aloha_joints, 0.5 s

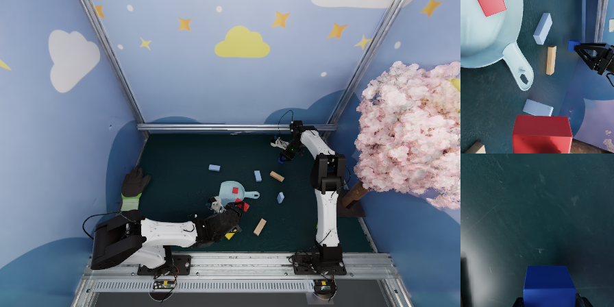R joints 3 137 124 -66 -12 -50, 507 -250 60, 16 21 -96, 80 -60 0, 29. L joints -71 76 27 18 -31 -108, 195 3 124, 73 -53 -44, 36 -26 90, 29. Camera -135 56 869, 64 -1 -77, 0 -100 1
[-1.236, 1.330, 0.475, 0.320, -0.541, -1.879, 0.30, 0.047, 2.394, 2.167, -1.144, -0.206, -0.875, 0.30]

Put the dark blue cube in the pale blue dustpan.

[-1.236, 1.330, 0.475, 0.320, -0.541, -1.879, 0.19, 0.247, 2.191, 2.017, -1.177, -0.200, -0.824, 0.19]
